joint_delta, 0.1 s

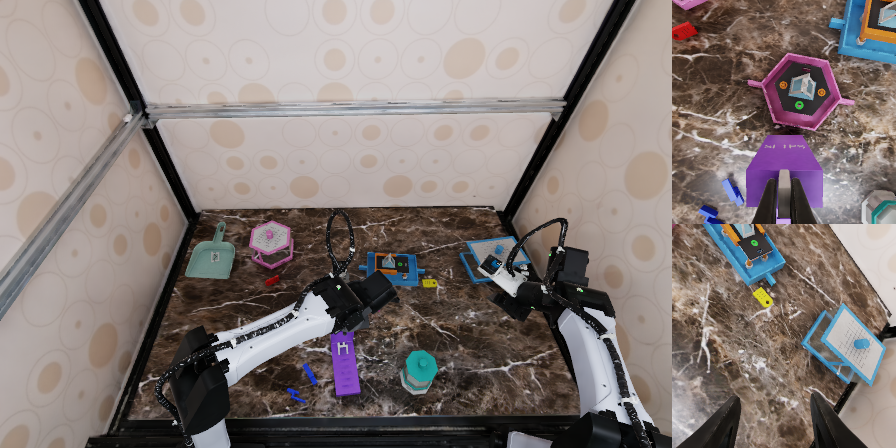R joints -17 73 64 -47 -23 -65, 329 -337 197, 60 23 -77, 70 -62 36, 51. L joints -55 101 89 -64 -25 -59, 277 37 166, 48 6 -88, 13 -99 0, 8. Camera -109 38 907, 67 2 -74, 2 -100 -1

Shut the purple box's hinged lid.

R500500500500500500501 L413466418539384407493
